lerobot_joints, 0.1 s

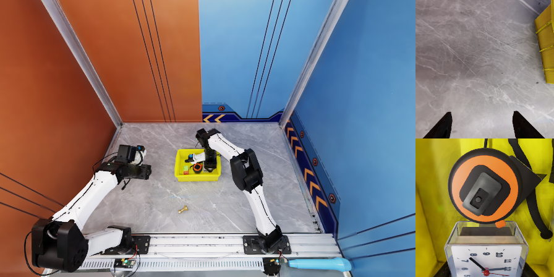R joints 32 133 114 -72 -1 -59, 377 -64 46, -2 0 -100, 100 2 -2, 58. L joints -7 71 51 -42 1 0, 296 267 133, 48 -6 -87, -13 -99 -1, 68. Camera -125 -52 878, 65 0 -76, 0 -100 0
{"right_j1.pos": 32.3, "right_j2.pos": 133.3, "right_j3.pos": 113.7, "right_j4.pos": -71.9, "right_j5.pos": -1.4, "right_j6.pos": -59.2, "right_grip.pos": 61, "left_j1.pos": -7.4, "left_j2.pos": 70.6, "left_j3.pos": 51.2, "left_j4.pos": -42.0, "left_j5.pos": 0.8, "left_j6.pos": 0.0, "left_grip.pos": 72}

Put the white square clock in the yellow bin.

{"right_j1.pos": 32.2, "right_j2.pos": 134.2, "right_j3.pos": 111.7, "right_j4.pos": -69.0, "right_j5.pos": -0.1, "right_j6.pos": -59.3, "right_grip.pos": 54, "left_j1.pos": -7.6, "left_j2.pos": 70.6, "left_j3.pos": 51.1, "left_j4.pos": -42.0, "left_j5.pos": 0.8, "left_j6.pos": -0.2, "left_grip.pos": 73}
